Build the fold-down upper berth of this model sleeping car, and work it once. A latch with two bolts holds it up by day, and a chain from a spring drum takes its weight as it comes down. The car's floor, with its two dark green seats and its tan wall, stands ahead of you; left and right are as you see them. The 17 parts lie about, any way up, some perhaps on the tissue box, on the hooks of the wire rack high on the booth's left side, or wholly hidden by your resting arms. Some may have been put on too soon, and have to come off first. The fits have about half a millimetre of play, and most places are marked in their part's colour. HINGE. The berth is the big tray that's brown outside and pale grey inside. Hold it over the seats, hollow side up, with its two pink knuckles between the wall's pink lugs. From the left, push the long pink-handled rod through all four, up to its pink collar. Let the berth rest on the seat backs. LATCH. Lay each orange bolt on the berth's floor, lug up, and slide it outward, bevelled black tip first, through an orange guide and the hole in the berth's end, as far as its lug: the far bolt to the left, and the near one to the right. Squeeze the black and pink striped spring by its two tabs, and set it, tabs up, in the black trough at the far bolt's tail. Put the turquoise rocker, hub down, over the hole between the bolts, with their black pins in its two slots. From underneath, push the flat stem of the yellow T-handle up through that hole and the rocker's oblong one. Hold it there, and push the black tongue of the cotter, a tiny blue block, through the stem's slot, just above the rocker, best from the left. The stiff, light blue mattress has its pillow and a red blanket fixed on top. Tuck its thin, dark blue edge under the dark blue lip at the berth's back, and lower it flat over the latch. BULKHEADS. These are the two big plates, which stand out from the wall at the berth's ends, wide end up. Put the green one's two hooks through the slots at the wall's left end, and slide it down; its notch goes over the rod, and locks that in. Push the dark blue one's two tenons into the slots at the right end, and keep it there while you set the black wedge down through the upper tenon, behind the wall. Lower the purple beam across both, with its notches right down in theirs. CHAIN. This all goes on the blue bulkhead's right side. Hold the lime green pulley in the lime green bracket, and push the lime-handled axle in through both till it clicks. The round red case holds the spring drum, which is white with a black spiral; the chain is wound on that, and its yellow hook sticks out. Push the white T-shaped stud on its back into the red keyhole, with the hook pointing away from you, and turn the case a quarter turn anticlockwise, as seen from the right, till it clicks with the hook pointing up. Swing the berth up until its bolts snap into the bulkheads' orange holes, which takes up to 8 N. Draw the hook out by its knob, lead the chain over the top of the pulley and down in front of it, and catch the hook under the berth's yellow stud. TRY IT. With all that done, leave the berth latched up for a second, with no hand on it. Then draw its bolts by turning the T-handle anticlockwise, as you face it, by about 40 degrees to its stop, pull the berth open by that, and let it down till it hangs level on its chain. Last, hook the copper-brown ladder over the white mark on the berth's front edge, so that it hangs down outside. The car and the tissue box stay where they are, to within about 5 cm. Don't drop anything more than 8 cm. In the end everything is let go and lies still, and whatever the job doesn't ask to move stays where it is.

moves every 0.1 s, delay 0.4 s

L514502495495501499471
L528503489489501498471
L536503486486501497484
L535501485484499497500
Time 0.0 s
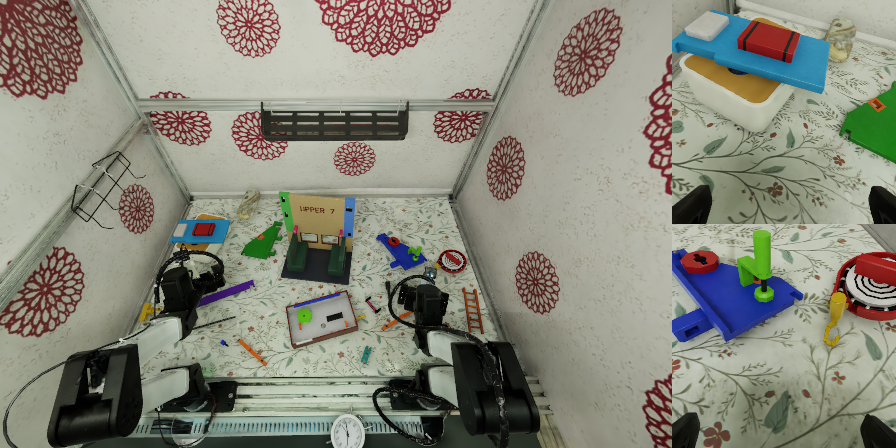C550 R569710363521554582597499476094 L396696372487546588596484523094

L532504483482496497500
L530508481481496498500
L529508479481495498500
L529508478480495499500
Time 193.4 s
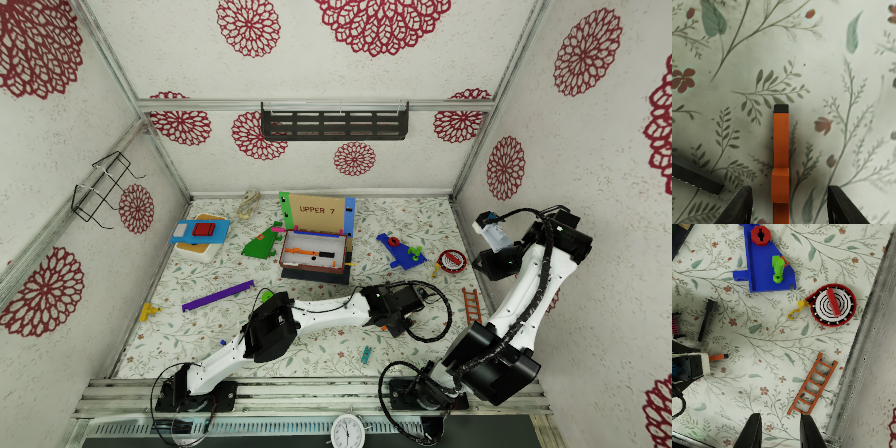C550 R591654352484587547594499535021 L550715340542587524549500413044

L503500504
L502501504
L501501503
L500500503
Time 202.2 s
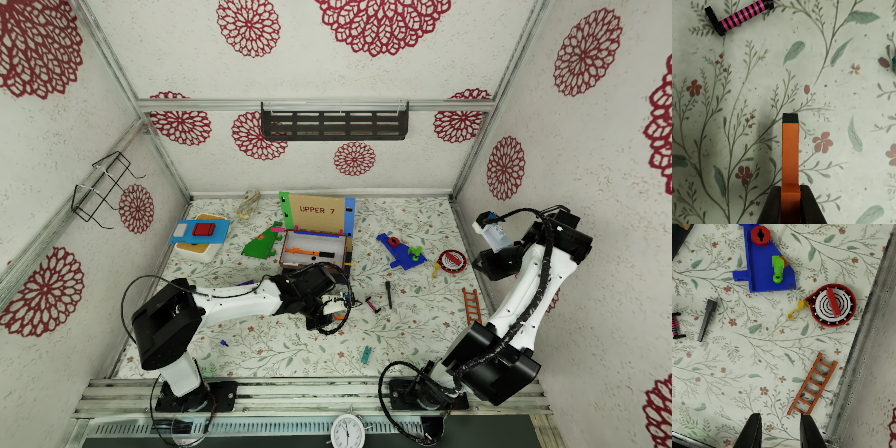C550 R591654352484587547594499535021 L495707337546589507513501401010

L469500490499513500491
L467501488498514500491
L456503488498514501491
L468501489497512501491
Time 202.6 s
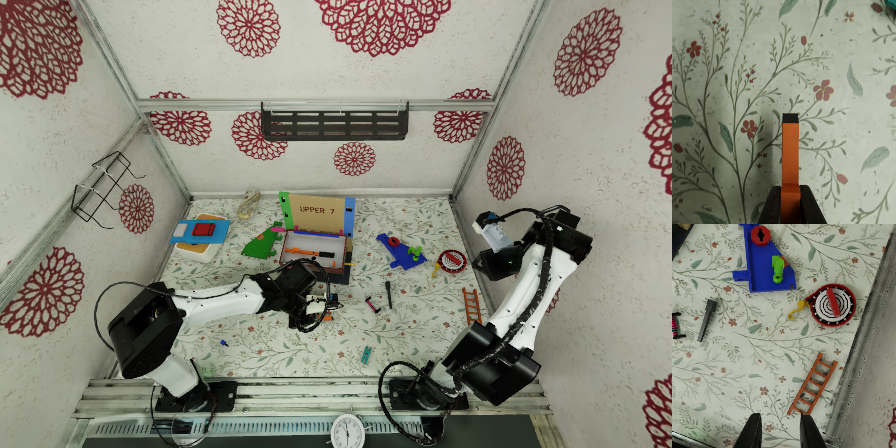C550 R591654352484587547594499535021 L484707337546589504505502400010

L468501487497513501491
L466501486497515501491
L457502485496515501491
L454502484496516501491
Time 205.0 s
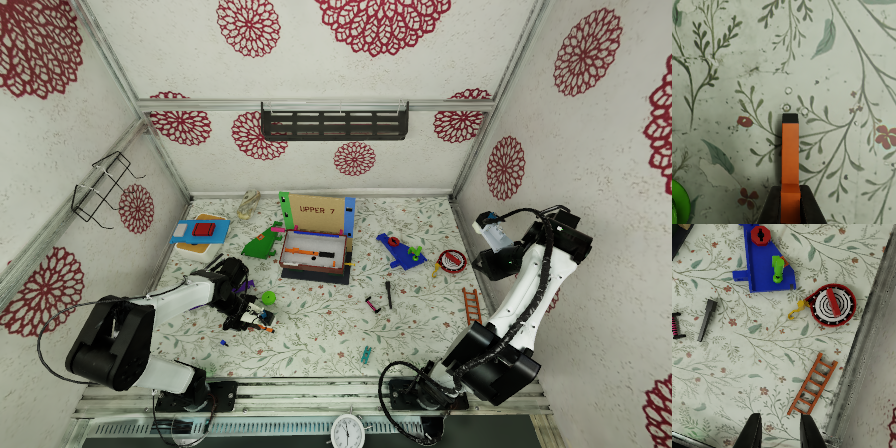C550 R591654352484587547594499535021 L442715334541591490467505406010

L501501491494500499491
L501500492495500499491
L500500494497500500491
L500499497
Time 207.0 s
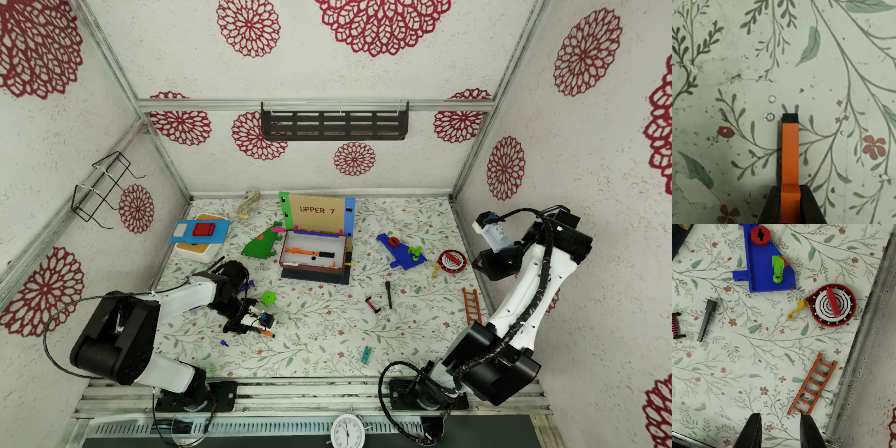C550 R591654352484587547594499535021 L442717331543589485467500406010

hold
L500500500500500500521
L500500500500500500521
L500500500500500500517
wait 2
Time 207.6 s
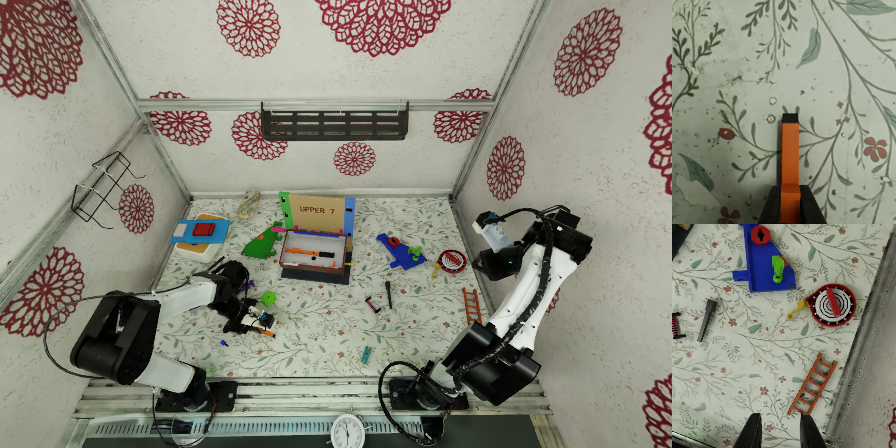C550 R591654352484587547594499535021 L442717331543589485467500406011

hold
L495490502
L490480503
L486471506
L486465509
L490475504
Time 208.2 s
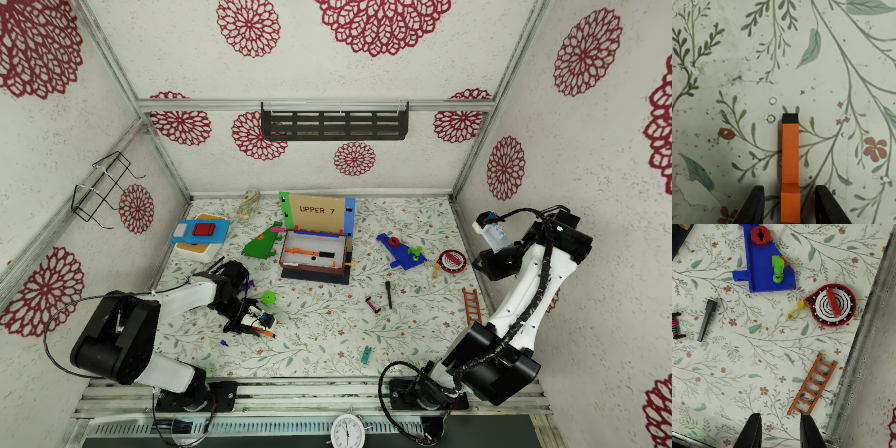C550 R591654352484587547594499535021 L442717331543589485467500406030

L494486499
L497495496
L499496499
L499496502
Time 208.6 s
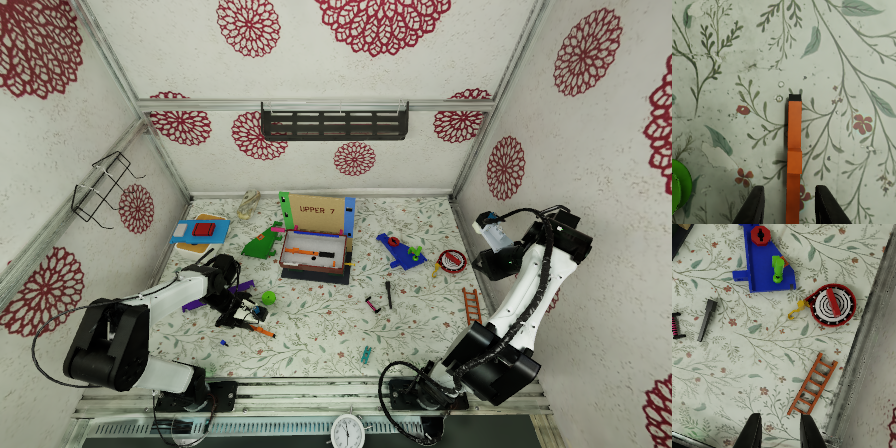C550 R591654352484587547594499535021 L439709334544589487469501405030

L499496503
L500496504
L500497504
L500498503
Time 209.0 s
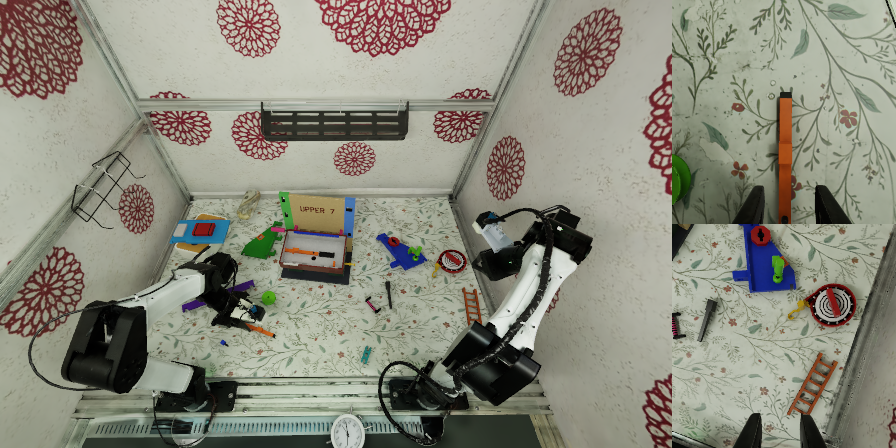C550 R591654352484587547594499535021 L438708332543589484467499405030

hold
hold
hold
L501496500503500507514
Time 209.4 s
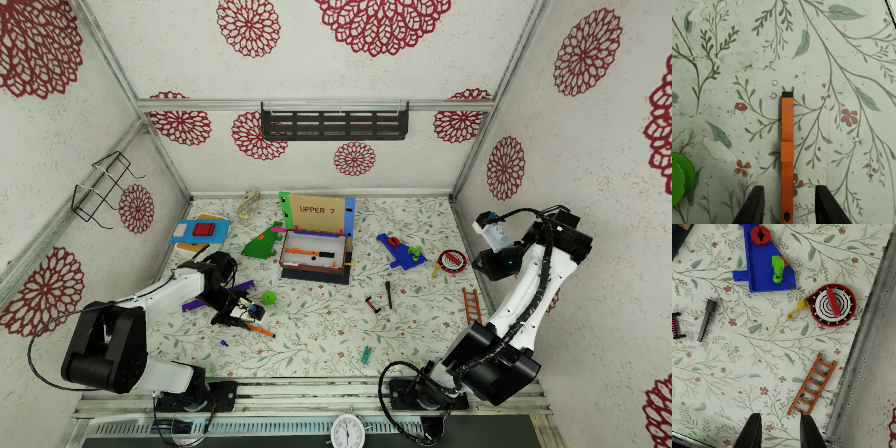C550 R591654352484587547594499535021 L438707333543589485467500406030

L503492499505500514514
L502492499505500513508
L499497499502498509500
L495503499499496506500
L495505499498497505500
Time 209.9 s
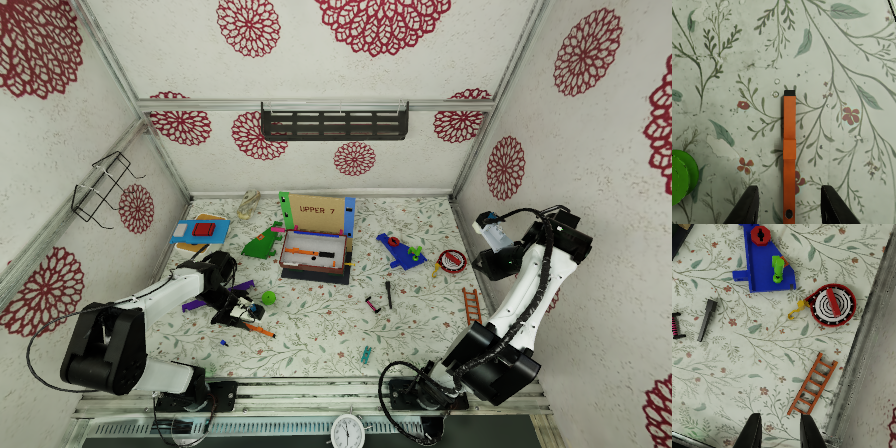C550 R591654352484587547594499535021 L438706333542590486466501406040

L496505499499498504500
L497504499499498503500
L498504499499499503500
L499503499
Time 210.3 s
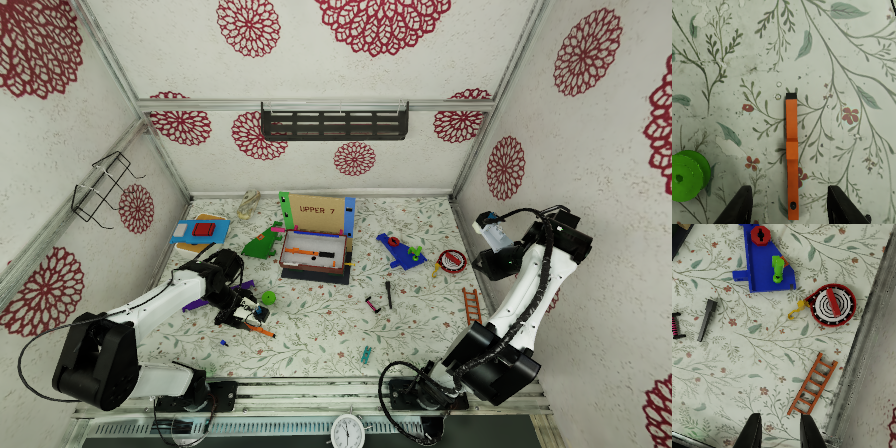C550 R591654352484587547594499535021 L439704333535593490465503406044

L499503499
L500502499
L501502499
hold
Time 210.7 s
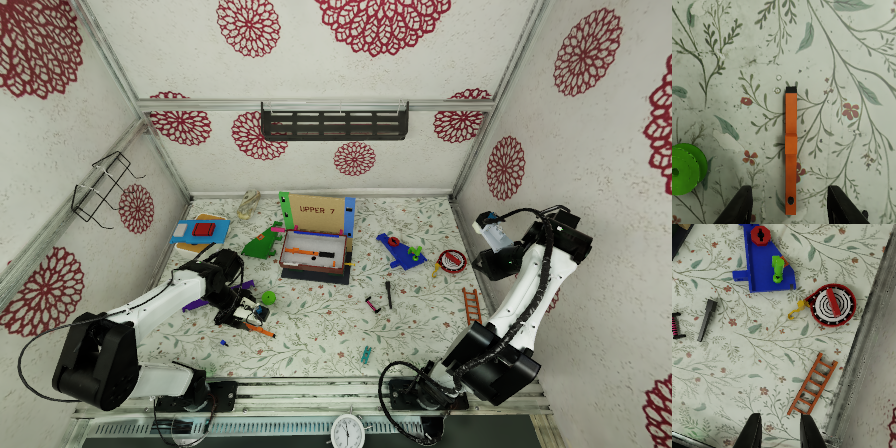C550 R591654352484587547594499535021 L438704333533594490467502406044

hold
hold
hold
hold
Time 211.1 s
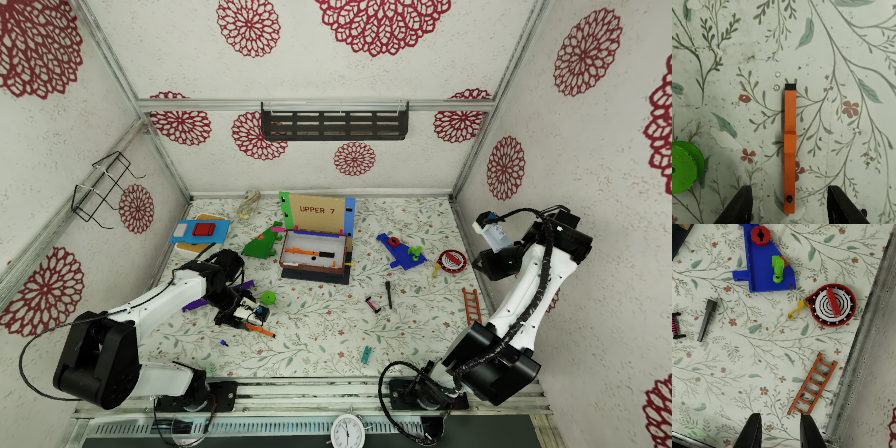C550 R591654352484587547594499535021 L438704333532594490467501406044

L504509499
L507517497
L509521496499500500500
L508519499
L507515503
L506512503
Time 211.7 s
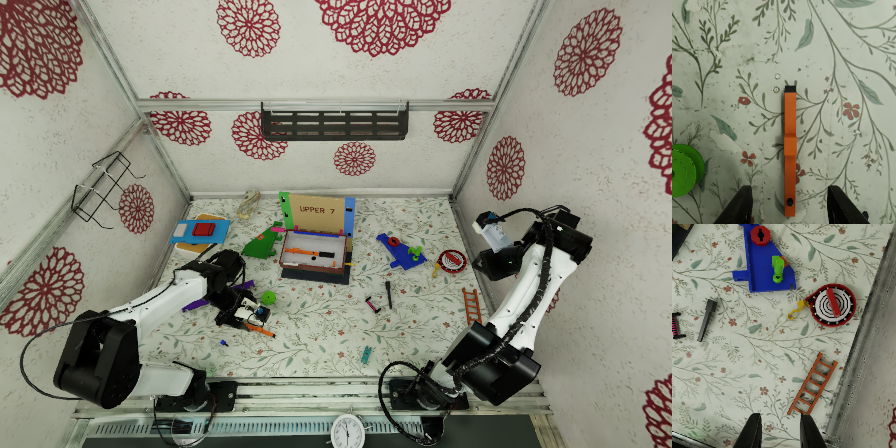C550 R591654352484587547594499535021 L438706333532594489466501406044

L505510502
L504509502
L504509502
L503509501
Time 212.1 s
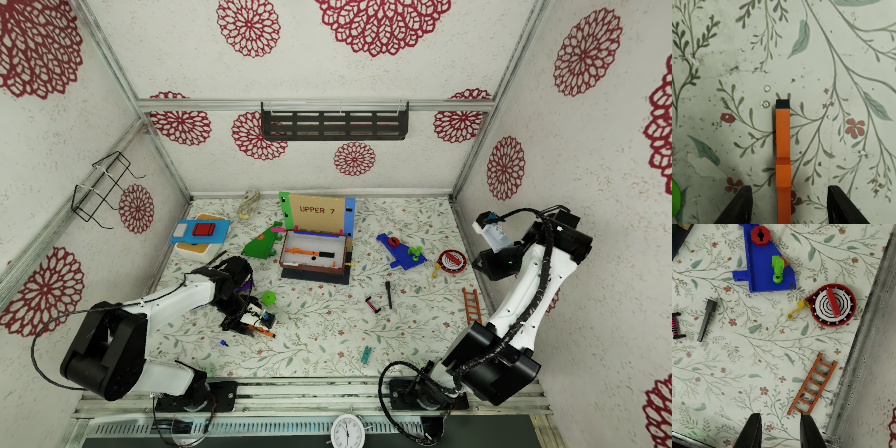C550 R591654352484587547594499535021 L441712331531594487466499406044

L503509500
L502506501
L502504501
L501502501
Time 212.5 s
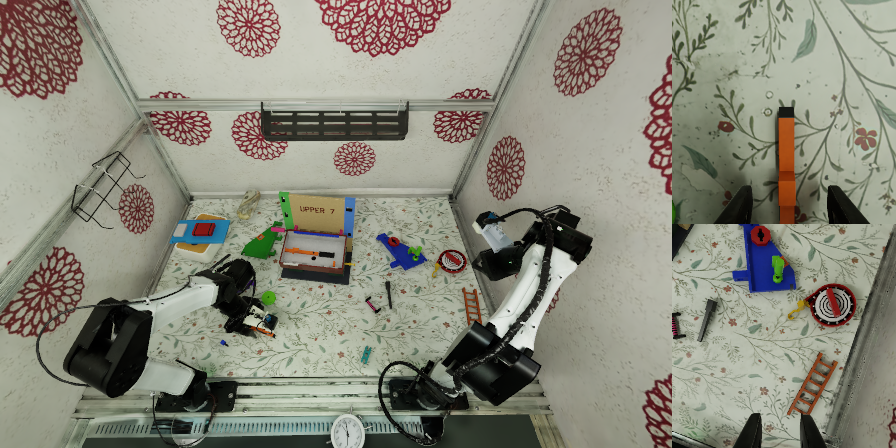C550 R591654352484587547594499535021 L442714331532594488466499406044

hold
hold
hold
hold
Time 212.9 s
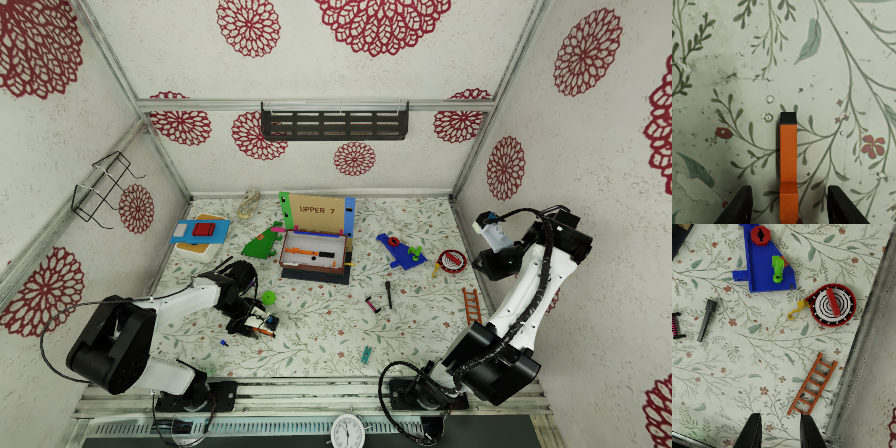C550 R591654352484587547594499535021 L443716331532594488466500406044

hold
hold
L500500500500500501460
L500500500499500501460
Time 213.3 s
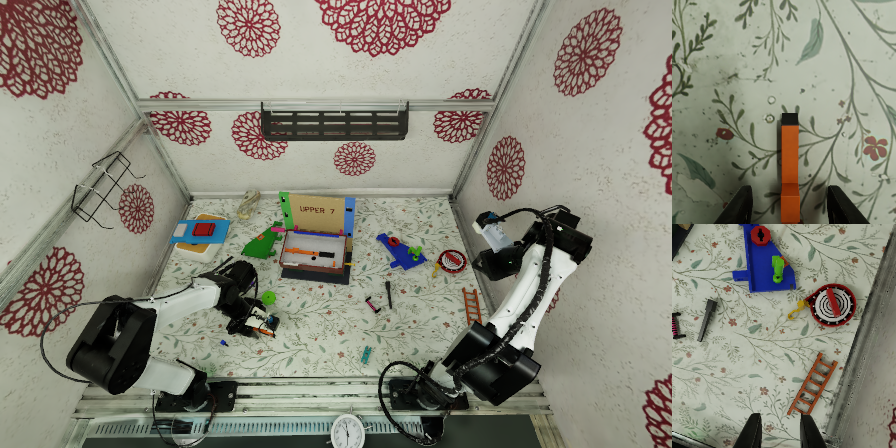C550 R591654352484587547594499535021 L443716331532594489467500406044

L500500500500500501478
L499500500499500500492
L499500500499500500492
L499500500499500500492
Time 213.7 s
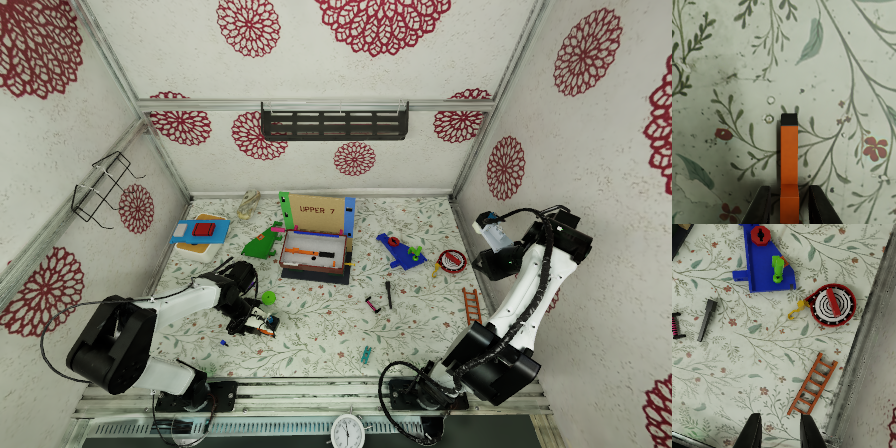C550 R591654352484587547594499535021 L443716331532594489467500406016

hold
hold
hold
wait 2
L500488499
